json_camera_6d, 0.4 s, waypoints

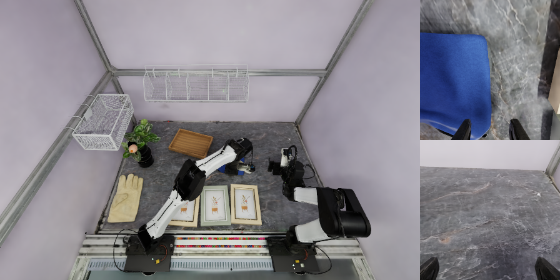R 371 108 923, 3 -48 88, 100 1 -3, 91. L 112 170 936, -1 52 85, -16 84 -52, 38. Camera 882, 1 -63 -78
{"right": {"position": [0.371, 0.108, 0.923], "rotation": [-0.006, -0.877, -0.481, 1.000, 0.009, -0.029], "gripper": 0.091}, "left": {"position": [0.112, 0.170, 0.936], "rotation": [0.987, 0.137, -0.078, -0.158, 0.841, -0.518], "gripper": 0.038}}

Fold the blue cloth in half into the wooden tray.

{"right": {"position": [0.371, 0.108, 0.923], "rotation": [-0.006, -0.877, -0.481, 1.000, 0.009, -0.029], "gripper": 0.091}, "left": {"position": [0.109, 0.191, 0.968], "rotation": [0.988, 0.130, -0.085, -0.155, 0.816, -0.557], "gripper": 0.038}}
